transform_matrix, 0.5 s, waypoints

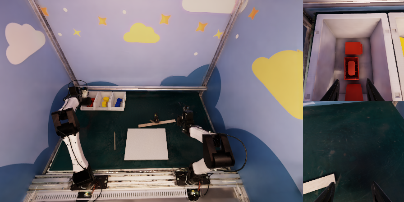R 384 -312 78, 76 -12 -64, -17 -99 -2, 56. L 581 458 72, 64 -2 -77, -4 -100 0, 43. Camera -156 -26 891, 67 -5 -74, -4 -100 3
right matrix: 0.628 -0.167 0.760 0.384 -0.119 -0.986 -0.118 -0.312 0.769 -0.016 -0.639 0.078; gripper: 0.056
left matrix: 0.769 -0.042 0.638 0.581 -0.033 -0.999 -0.025 0.458 0.639 -0.002 -0.769 0.072; gripper: 0.043

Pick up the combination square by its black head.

right matrix: 0.843 -0.060 0.535 0.407 -0.038 -0.998 -0.051 -0.235 0.537 0.023 -0.843 0.077; gripper: 0.054
left matrix: 0.774 -0.053 0.631 0.566 -0.045 -0.999 -0.028 0.447 0.632 -0.007 -0.775 0.164
